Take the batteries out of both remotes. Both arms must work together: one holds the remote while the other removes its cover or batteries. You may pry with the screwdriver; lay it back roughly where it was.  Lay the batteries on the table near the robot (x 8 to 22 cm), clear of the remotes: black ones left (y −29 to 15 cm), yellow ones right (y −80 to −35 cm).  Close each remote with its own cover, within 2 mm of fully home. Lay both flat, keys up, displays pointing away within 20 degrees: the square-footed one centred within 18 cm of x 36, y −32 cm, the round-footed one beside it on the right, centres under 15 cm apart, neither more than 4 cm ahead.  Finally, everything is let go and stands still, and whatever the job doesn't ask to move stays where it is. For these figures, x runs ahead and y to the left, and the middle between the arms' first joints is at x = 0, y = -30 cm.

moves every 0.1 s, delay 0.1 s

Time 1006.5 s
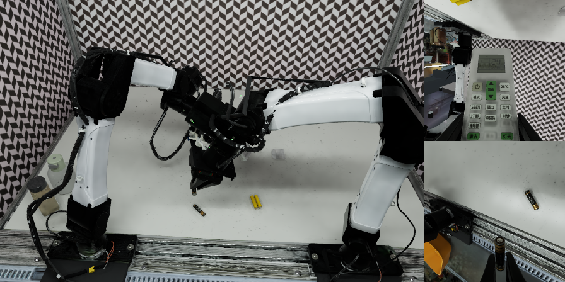C541 R490643373456590501589543515009 L515634416586526457542510590053

R493536508503485474500
R494537512503484473500
R496538514503484473500
R499538516503485473500
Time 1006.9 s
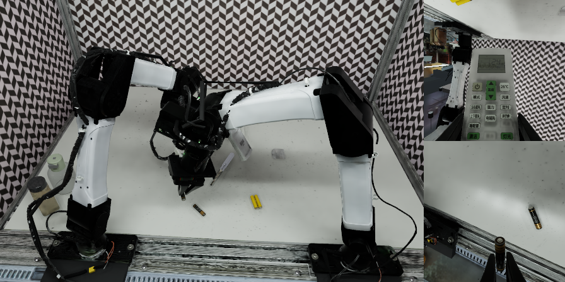C541 R482653377474596498592526529009 L515634416586526457542510590053

R504536515503486474500
R511528510502490478500
R515525506501493481500
R517523503501495484500
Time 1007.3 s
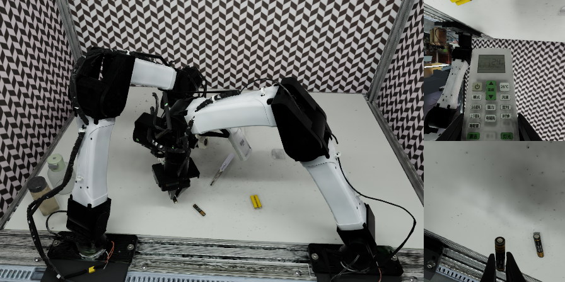C541 R476662382488599498590511542009 L515634416586526457542510590053

R515524503501497486500
R515523503500498488500
R514521502500499489500
R513518502500500491500
